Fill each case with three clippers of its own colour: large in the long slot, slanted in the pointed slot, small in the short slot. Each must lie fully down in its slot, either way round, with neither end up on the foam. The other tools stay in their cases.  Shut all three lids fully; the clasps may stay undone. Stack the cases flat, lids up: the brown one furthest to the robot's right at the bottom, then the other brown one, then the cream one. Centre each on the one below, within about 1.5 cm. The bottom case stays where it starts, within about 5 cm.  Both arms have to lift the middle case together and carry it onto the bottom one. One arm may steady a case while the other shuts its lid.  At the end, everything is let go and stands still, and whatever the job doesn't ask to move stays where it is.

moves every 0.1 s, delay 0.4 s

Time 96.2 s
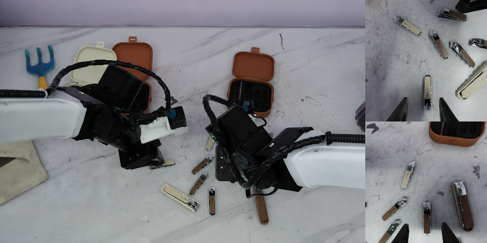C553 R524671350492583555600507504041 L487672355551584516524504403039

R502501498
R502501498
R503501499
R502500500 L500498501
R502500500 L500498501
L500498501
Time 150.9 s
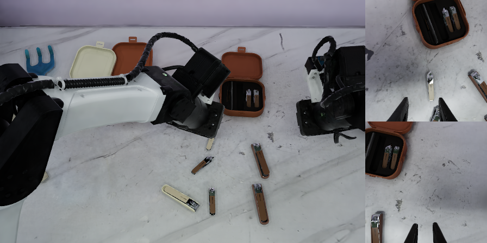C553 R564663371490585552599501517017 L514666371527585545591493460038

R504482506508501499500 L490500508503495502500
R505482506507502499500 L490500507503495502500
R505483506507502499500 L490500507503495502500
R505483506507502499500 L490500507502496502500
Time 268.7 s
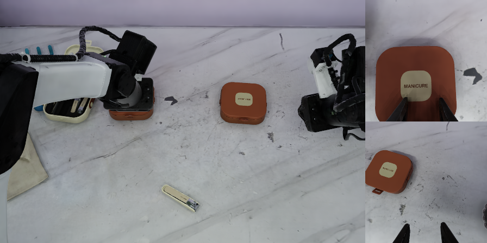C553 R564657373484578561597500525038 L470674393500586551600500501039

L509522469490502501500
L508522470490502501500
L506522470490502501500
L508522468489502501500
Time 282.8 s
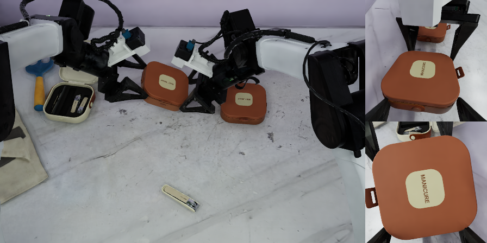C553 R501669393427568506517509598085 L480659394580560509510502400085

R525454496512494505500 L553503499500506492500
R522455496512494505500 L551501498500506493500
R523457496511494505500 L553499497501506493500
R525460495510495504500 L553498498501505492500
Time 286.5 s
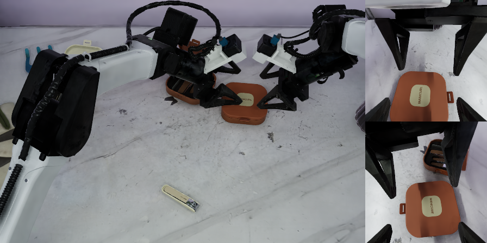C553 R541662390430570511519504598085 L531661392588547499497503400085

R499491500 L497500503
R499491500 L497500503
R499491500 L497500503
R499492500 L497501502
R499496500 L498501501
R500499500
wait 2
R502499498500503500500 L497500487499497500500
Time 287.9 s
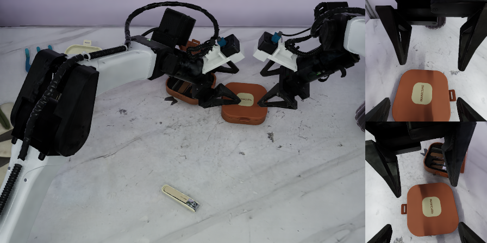C553 R541660390429570512519502598085 L530661393588547500498504400085

R518495503500523496500 L449475546506440499478
R517495505501523496500 L441489545502437500485
R516498507501520496500 L446492538501444500485
R514500507500518496500 L451488531502452500492
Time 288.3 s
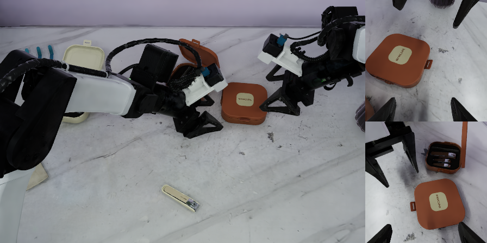C553 R543658384431570518530505595085 L517669380580557521529495404066

R511500510501513497500 L467482522504468498495
R509502510501509498500 L481480512505481497500
R507503510501507498500 L491480505505489497500
R506503509501505498500 L495481502504494497500
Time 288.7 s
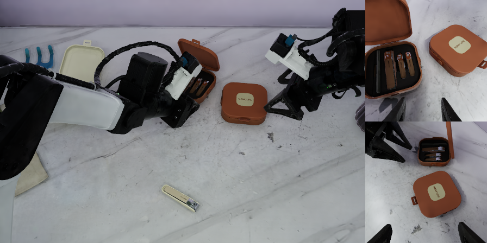C553 R546655382437572529547505588085 L502671391554561558574499433043

R506503508501504498500 L497481500504496497500
R505503507502504498500 L499481499504498497500
R505503507502504497500 L499481499504498497500
R505503507501504497500 L499481499504498497500
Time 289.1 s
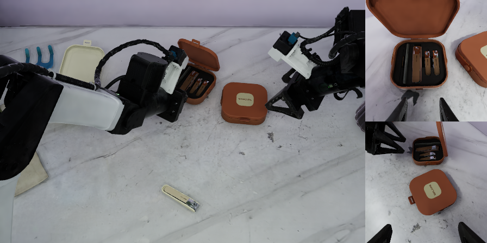C553 R547655382439572533552505585085 L496671395541561568585500448040

R505502508501504498500 L500481499504498497500
R505502508502503498500 L499481499504498497500
R504501508502503498500 L499481499504498497500
R504502507502503498500 L500481499504498497500
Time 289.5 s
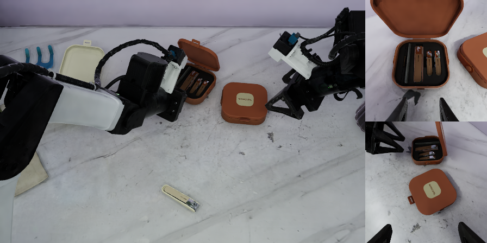C553 R547655382439572533553506585085 L495671395540561568586500449040

R504501508502503498500 L500481499504498498500
R504501508502503498500 L500481499504499498500
R504501508502503498500 L500481499504499498500
R504502508502503498500 L500481499504499497500
R504501508502503498500 L500481499504499497500
R504501507502503498500 L500481498504499497500
R504502506501503498500 L500481499504499497500
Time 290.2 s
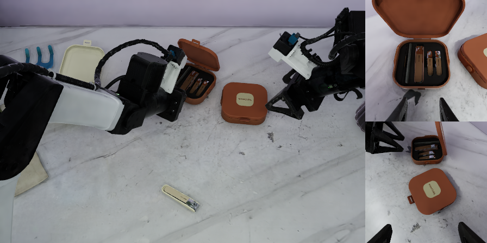C553 R548655382439572533553506585085 L495671396539561568587500450040

R504502506501503498500 L500481499504499497500
R503502505 L500481498504499497500
R503501505 L500481498504499497500
R503501505 L500481499504499497500
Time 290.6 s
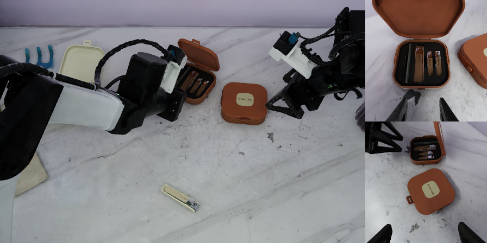C553 R548655383440572534553505584085 L495670396539561568587500450040

R503501505 L500481499504499497500
R503501505 L500482498504499498500
R503501505 L500482498504499498500
R502501504 L500482498504499498500
R501501503 L500482499504499498500
R501501502 L500482499504499497500
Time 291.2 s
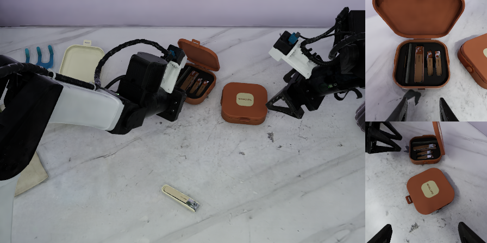C553 R548655383440573534554505584085 L495670396540561569587500450040

L501483499504499498500
L501488498503499498500
L500490498502499498500
L501490498502499498500
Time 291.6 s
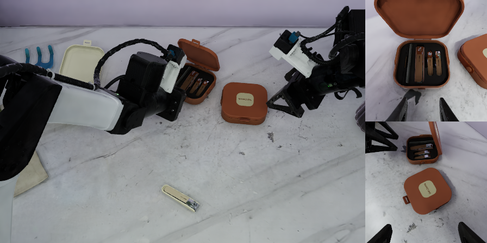C553 R549655384442573536555503583085 L495669395540561569587500450040

L501489498503499498500
L501489498503499498500
L505475507507500496500
L510460516512501493500
L515444528516501491500
L519431537519501489500
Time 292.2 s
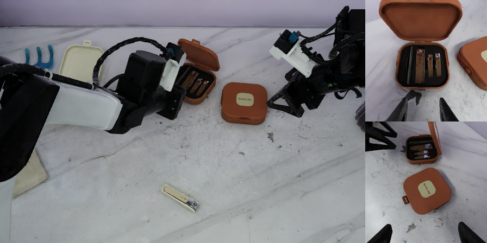C553 R549655384442573536555503583085 L495669396540560570587500451040

L521436542516501491500
L521453541511501494500
L519493537498501502500
L515531531485501509500
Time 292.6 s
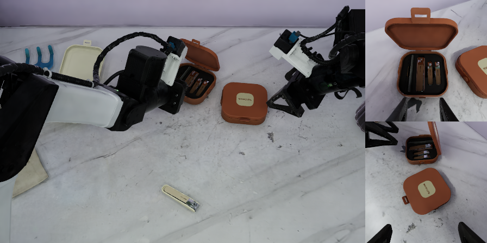C553 R549655384442573536555503583085 L497662400542554573587500451040

L509551519474501515500
L504555508468502518500
L497545495469502517500
L492538486470501516500
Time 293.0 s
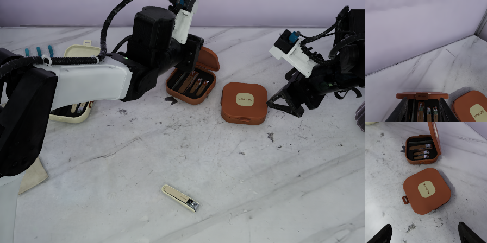C553 R549655384442573536555503583085 L505643412546538581587499451040

L482544468470501516500
L475548456471501516500
L475556454472501515500
L478554459475501513500
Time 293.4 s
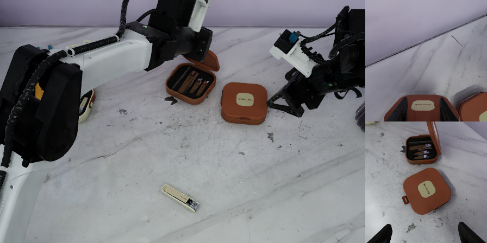C553 R549655384442573536555503583085 L510651421539560570587500451040

L485544472481501509500
L490544480485500507500
L493545486487500506500
L495542490489500505500
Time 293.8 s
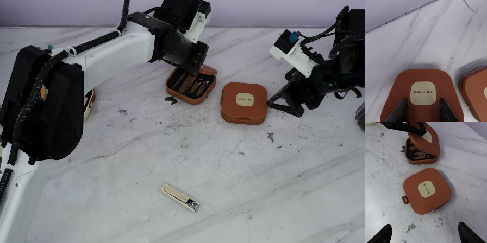C553 R549655384442573536555503583085 L504661413530579553587501450040

L496528493492500503500
L498515495495500501500
L498511495496500501500
L498511496496500501500
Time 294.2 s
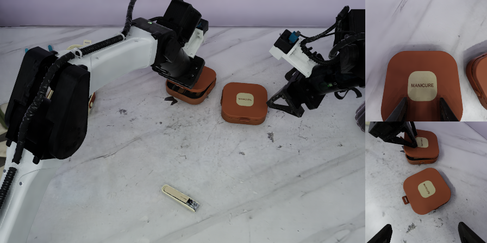C553 R549655384442573536555503583085 L502671408524587544586501450040

L498511496496500501500
L498511496496500501500
L498511496496500501500
L498511496496500501500
L497511496497500501500
L497511495497500501500
L497511495497500501500
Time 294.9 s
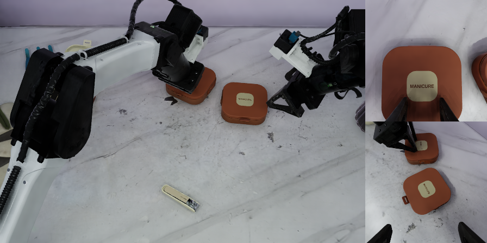C553 R549655384442573536555503583085 L502674407523588542586501450040

L497510495497500501500
L497511495497500501500
L497510495497500501500
L497510495497500501500
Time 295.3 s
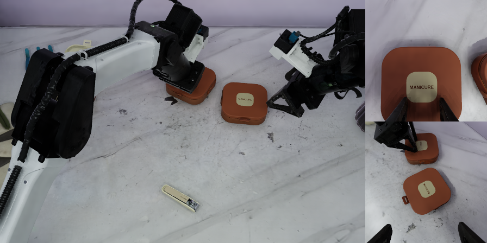C553 R549655384442573536555503583085 L502674408524588541586500450040

L497511495497500501500
L497510495497500501500
L497510495497500501500
L497510495497500501500
L497510495497500501500
L497510495497500502500
L497510495497500502500
L497510495497500501500
L497510495497500501500
L497510495497500502500
L500500499497500502500
L502490502497500502500
L496479490
L490470476
L483472464
L480474459
L489482477505499497500
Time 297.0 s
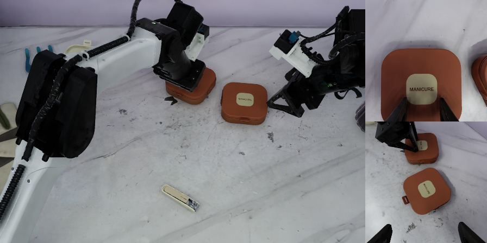C553 R549655384442573536555503583085 L502674408523589539586500450040

L499488497508499495500
L507486512510499494500
L508483512509499495500
L508480510508500496500
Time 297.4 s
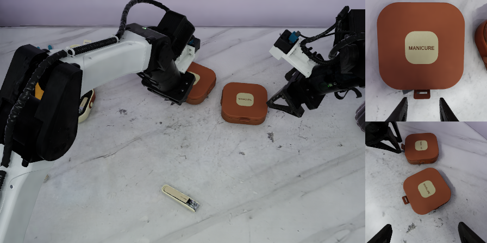C553 R549655384442573536555503583085 L495674397519593532586500449040

L507481508507500496500
L505481507506500497500
L505482506506500497500
L505482505506500497500
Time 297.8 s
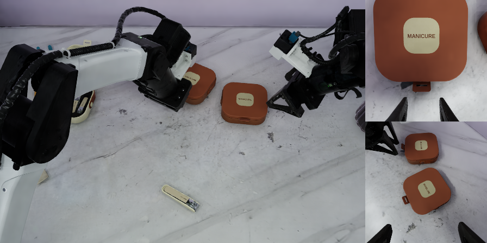C553 R549655384442573536555503583085 L494676394520592534586500450040

L505482505506500497500
L504482505506500497500
L504481505506500497500
L505481505506500497500
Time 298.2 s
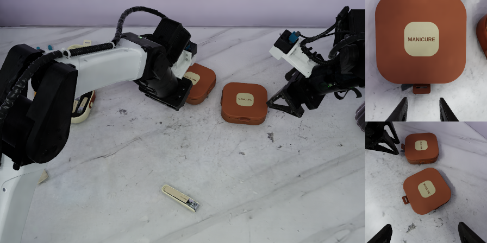C553 R549655384442573536555503583085 L494676395520592535586500450040

L505480505506500497500
L505480506506500497500
L504480505506500497500
L504480505505500497500
